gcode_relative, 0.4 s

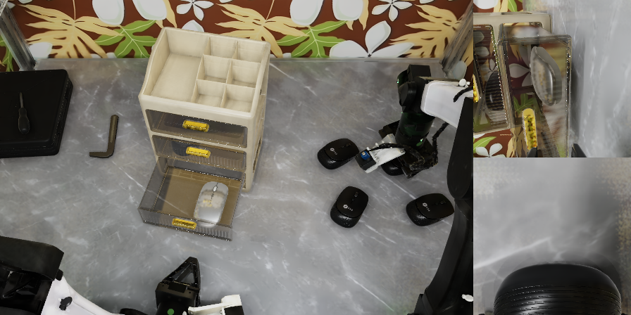R 399 -366 17, 8 -16 -98, 94 33 3, 73. L 139 84 56, 94 -23 -25, -24 7 -97, 21. Camera -125 4 779, 57 0 -82, 0 -100 0

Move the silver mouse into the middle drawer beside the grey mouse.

T1 G91 G1 X-24.2 Y48.5 Z52.3 A1.6 B-0.7 C9.2 S74.2
T2 G91 G1 X0.0 Y0.0 Z0.0 A0.0 B0.0 C0.0 S21.0
